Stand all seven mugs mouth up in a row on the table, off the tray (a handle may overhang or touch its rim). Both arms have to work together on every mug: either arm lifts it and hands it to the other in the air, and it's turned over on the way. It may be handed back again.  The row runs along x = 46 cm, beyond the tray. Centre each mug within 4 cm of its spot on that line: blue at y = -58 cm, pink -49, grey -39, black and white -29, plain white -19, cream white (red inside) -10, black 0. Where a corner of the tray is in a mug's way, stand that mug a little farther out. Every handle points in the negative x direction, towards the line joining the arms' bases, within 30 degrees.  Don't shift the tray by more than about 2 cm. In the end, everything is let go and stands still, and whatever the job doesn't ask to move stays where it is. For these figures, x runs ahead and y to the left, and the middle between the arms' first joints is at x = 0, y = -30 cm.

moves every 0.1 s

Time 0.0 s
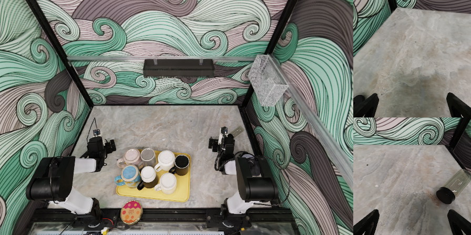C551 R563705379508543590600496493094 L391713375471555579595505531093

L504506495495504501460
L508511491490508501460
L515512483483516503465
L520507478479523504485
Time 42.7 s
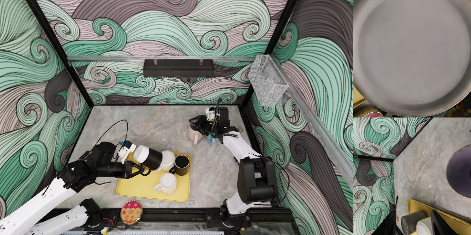C551 R518676382427544553547588493047 L466672318578559522563427473014

R456460486511495537500 L540446559495490453490
R459457483512494536500 L534441556495492453490
R463457479511494535500 L527431552497495453490
R466457476511494534500 L522427549499496453490
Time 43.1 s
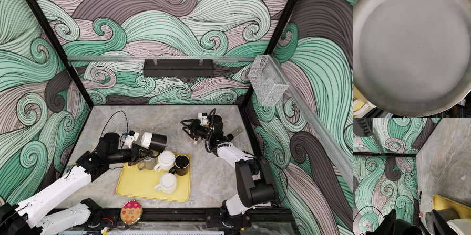C551 R505672376416518551517598494047 L473668337589536529538407498014

R471465476510495530500 L516434543501498459490
R475475476508495526500 L511442536503498464490
R482488482505496519500 L508454525505500473490
R487497487503498513500 L506464516507501480490
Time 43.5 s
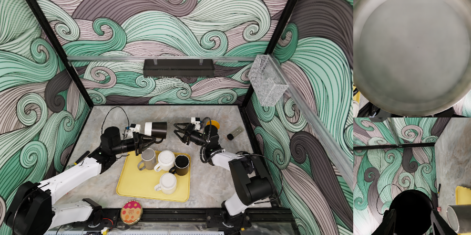C551 R496668369411499546496600495047 L476663350593516534513402511014

R494496494504500508500 L504467506509502485490
R499495497504501505500 L503469501511502488490
R502496500505501504500 L501470498512502491490
R502499500504501503500 L501471498513502492490
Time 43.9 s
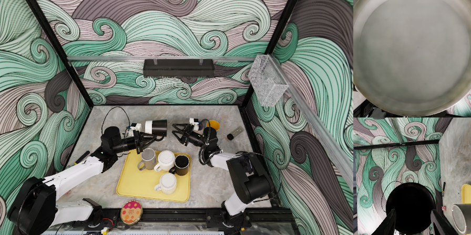C551 R494667367411495545492599495047 L477661351593512534508401513014

R502500500504501502500 L501473498512502493490
R502501500504502501500 L501473498513502493490
R502501500503501501500 L501475498512502494490
R502499500504501501500 L500478499511501494490
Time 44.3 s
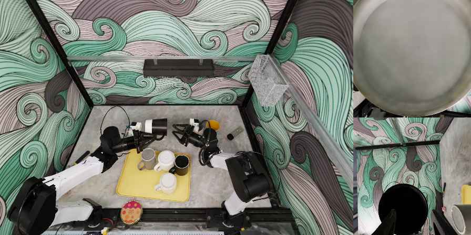C551 R495668367411494545491599496047 L477659351594508533505401510014

R501497500503501501500 L500482499509501495490
R501497500 L500485500508500496490
R500497500 L500489500506500498490
L500493500504499499490
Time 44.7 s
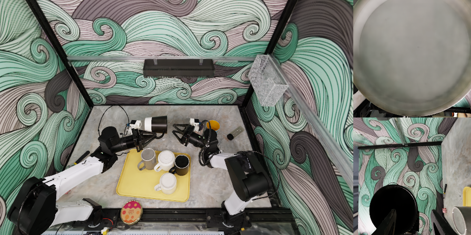C551 R495667368412492546490599498047 L477655350594503533502400504014

L500497500
hold
hold
hold
hold
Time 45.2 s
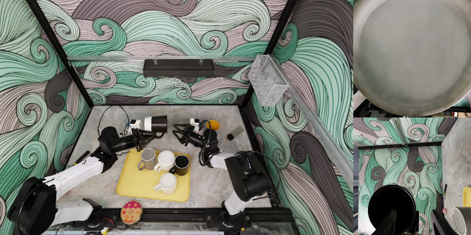C551 R495667368412492546490599498047 L477655350594502533501400503014

R498501502499501499500
R496503505498503499500
R484499504499503499500
R472495503
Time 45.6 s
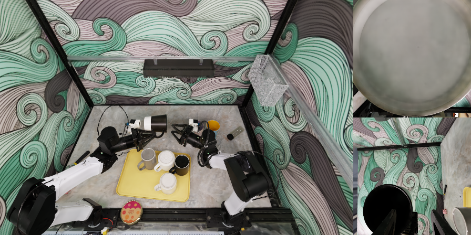C551 R492668367412493547490599497047 L477654351594502534501400502014

R467493501501500499500
R468493503501499500500
R482499506
R492502507
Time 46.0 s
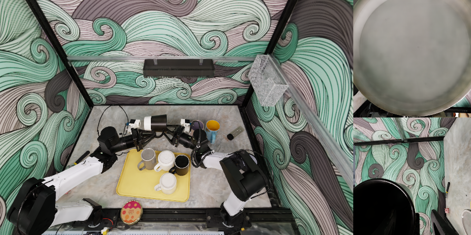C551 R483666365411492545490599497047 L477654351594502534501400501014

R498500508
R499498507
R499499506
R498498506
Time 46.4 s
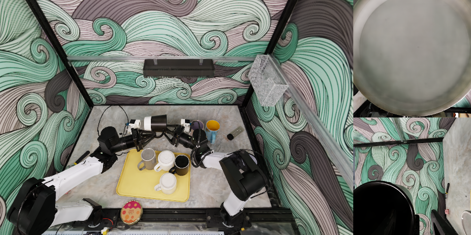C551 R483667366411493546490599497047 L477655351594502534502400502014

R499499505
R499500503
R500500502
R501500501
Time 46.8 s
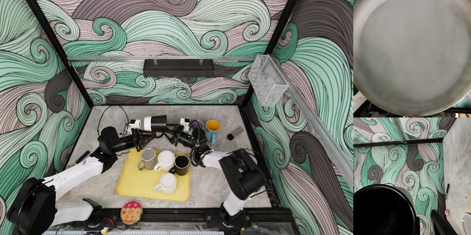C551 R482666367411493546490600497047 L477655351594502534502400502014

R501499501500500500460
R500500501500500500460
R500500500500500500471
R500499499502500499488 L500497501
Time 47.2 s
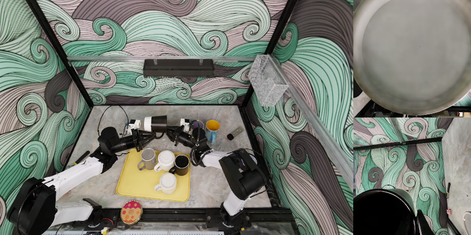C551 R483667367412494546489599492010 L477656350594503534504400498014

R500498499505500498490 L500497501496500498490
R500498499506500498491 L500496502495500497490
R500498499506500498491 L500496501495500497490
R500497499506500498491 L501496501495500497490
R500497499506500498491 L501496501495500497490
R500498499506500498491 L500496501496500497490
R500498499506500498491 L500496501496500497527
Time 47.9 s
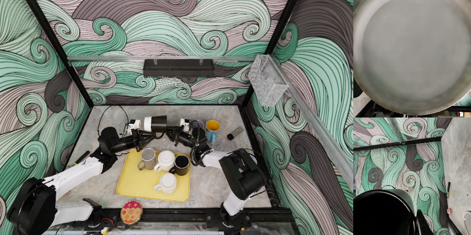C551 R482667367412494546489599493009 L477656351594503534503400500016

R500498499506500498491 L500496501496500498527
R500498499504500499492 L501496501500500499520
R500497498 L501500500506500503500
R500499498496499502492 L501500500508500504500
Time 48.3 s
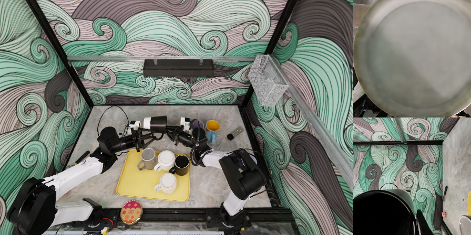C551 R483666368412493546493600501009 L476655351594502534498401510040

R500500498496499503492 L501500500509500504500
R500500498496499502492 L501500500509500504500
R500500498496499502492 L501501500508500503500
R502500495497497502492 L498503496506502503500
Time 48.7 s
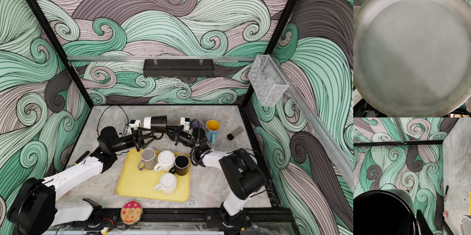C551 R483666368412493547492600500009 L477654351594502534500400506040

R505500493498495501492 L495505493504504503500
R517511497496497496492 L483509487501504504500
R528521501495499490492 L471513482500504504500
R532530512495503482492 L462523482502501510500
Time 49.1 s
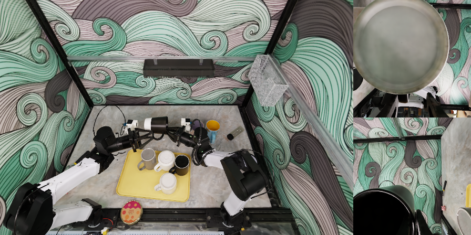C551 R486669367410498543496600497008 L472652349594502533501400501040

R530539521494506474493 L463533481503501515500
R518533523496504469493 L475550480502503524500
R508515523501501468493 L484568483498505530500
R503502524505498467493 L489572482498507535500
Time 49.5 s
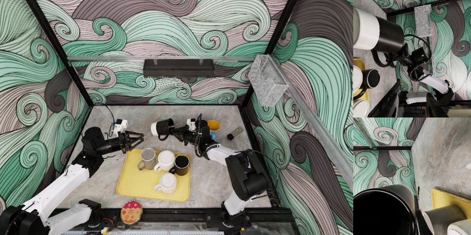C551 R492681374416528547526596489007 L464654345593512535518403485040

R504503522504498465493 L489566479501508537500
R505512519501498462493 L487562476503510539500
R505520516498498459493 L484564473504511542500
R506522515497498458493 L481565472503512545500
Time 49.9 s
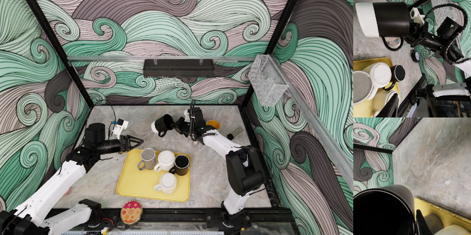C551 R492682383430554547558581493007 L461661342587536534547418468040

R509519515497498458493 L477566471502513548500
R511514517498499458493 L471566473501514551500
R512510517498499458493 L466565474500514554500
R513509516498499458493 L462563474499515555500
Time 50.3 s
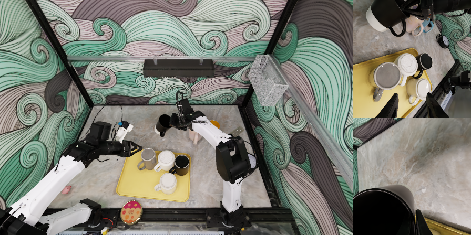C551 R492686390456578545586551495007 L457669339568565534572450452040

R514509514498498458493 L460560474498516556500
R508510516501498463493 L462555476498517553500
R502509518504498468493 L464551478498518550500
R498520514504499479493 L475552483496515540500
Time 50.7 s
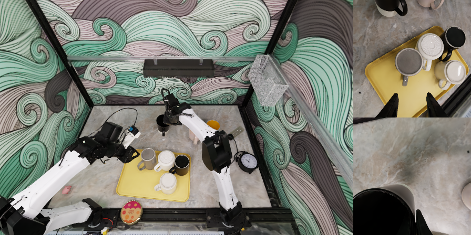C551 R490691397482587545598520501007 L452677337541584534576488436040

R496529510504500488493 L485554487495513531500
R503532501501501492493 L486556486490508523500
R507532497499502494493 L484559482487505518500
R506520499500502496493 L482551481486502515500
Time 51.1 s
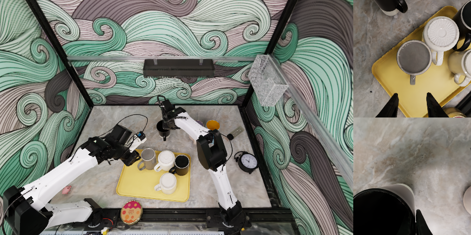C551 R490701397489589543599511502007 L452684338531589533572501430040

R503507501501502498493 L484541480487501512500
R501498504503502500493 L486532482488501510500
R501495504503503500493 L486530481488501509500
R501496502502503500493 L485531480488501509500
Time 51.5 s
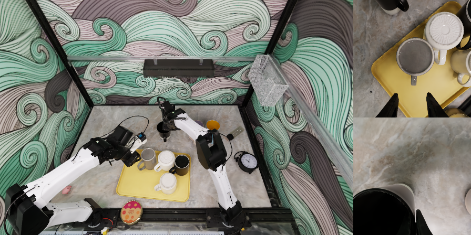C551 R490704397490590543599510503007 L451687338529590532571502430040

R502496501501503499493 L485531479488501509500
R502496501 L486527481488500509500
R501497500 L489518485491500507500
R500497500 L493509490494500504500
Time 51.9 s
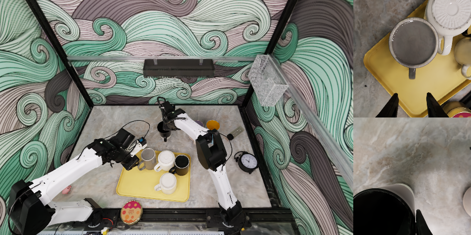C551 R491704397491589544600509501007 L449693335523594525571501430040

R500497500 L495504493497500502500
R500497500 L497502495
R500497500 L499501498
R500497501
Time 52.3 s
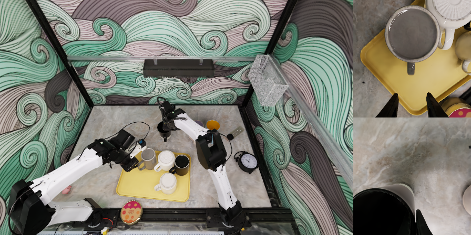C551 R491704397492590544600509500007 L448695333521595522571501430040

R499497501 L501498500
L501498501
L501498501
L501498501
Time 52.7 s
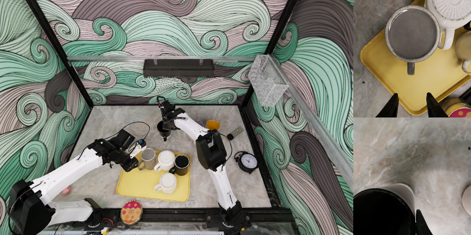C551 R491703397492589544600509500007 L448695333521595522571501429040

L501498501
L501498501
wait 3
R499501501501499501493 L504500504502502499500
R498502502502500501493 L507501508504504497500
R499505500 L510510515505505497500
R499509498 L513520519505506497500
R501512496 L512531517502504498500
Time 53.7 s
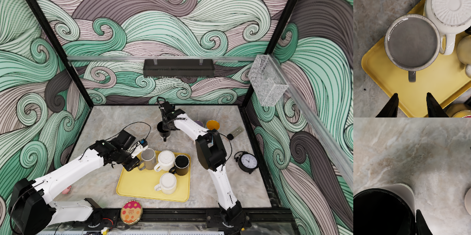C551 R490704397491589545600510501007 L450698336523594525568503427040

R501510497500500500493 L512538513499503499500
R502511495 L508534508498502500500
R504513493 L507528504497502500500
R504513493 L505516503
